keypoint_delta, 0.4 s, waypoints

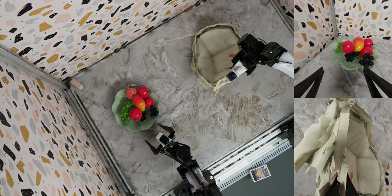R 398 1275 300, -35 93 -10, -66 -17 73, 4. L 34 1324 3, -78 22 59, 61 5 79, 92. Camera 1430, 0 99 13, 100 0 0

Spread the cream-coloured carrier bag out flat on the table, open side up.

R500504501499499501505501495
